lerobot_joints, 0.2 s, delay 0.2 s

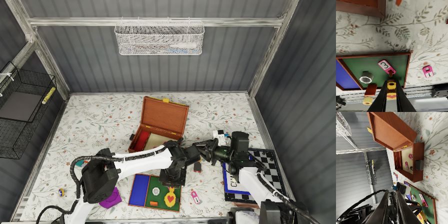R joints -3 66 25 8 -57 66, 282 -170 158, 48 82 -30, -21 -22 -95, 20. L joints -64 125 101 -69 6 -54, 159 -69 50, -12 1 -99, -19 -98 1, 19. Camera -122 -49 882, 63 -1 -77, -2 -100 0
{"right_j1.pos": -2.6, "right_j2.pos": 66.2, "right_j3.pos": 25.4, "right_j4.pos": 8.1, "right_j5.pos": -56.8, "right_j6.pos": 65.7, "right_grip.pos": 21, "left_j1.pos": -64.2, "left_j2.pos": 124.8, "left_j3.pos": 100.5, "left_j4.pos": -69.0, "left_j5.pos": 5.7, "left_j6.pos": -53.6, "left_grip.pos": 20}

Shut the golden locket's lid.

{"right_j1.pos": -2.6, "right_j2.pos": 66.2, "right_j3.pos": 25.4, "right_j4.pos": 8.1, "right_j5.pos": -56.8, "right_j6.pos": 65.7, "right_grip.pos": 21, "left_j1.pos": -64.2, "left_j2.pos": 125.2, "left_j3.pos": 98.1, "left_j4.pos": -66.7, "left_j5.pos": 6.5, "left_j6.pos": -53.6, "left_grip.pos": 0}
